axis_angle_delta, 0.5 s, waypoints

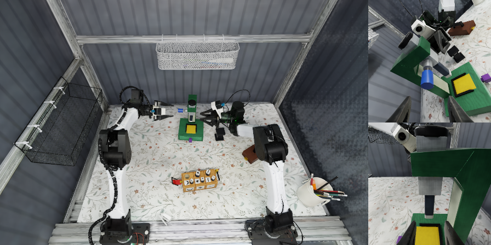R 507 -52 159, 11 99 -1, 99 -11 2, 37. L 515 113 202, 8 -98 -17, -70 6 -71, 46. Camera -122 54 880, 63 -1 -77, -2 -100 -1

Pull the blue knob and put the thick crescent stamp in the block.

right position: 0.2 2.8 0.3; rotation: 0.03 0.82 0.57 0.8; gripper: 3.7
left position: 0.3 -2.8 0.1; rotation: 0.99 0.09 -0.08 0.9; gripper: 4.6
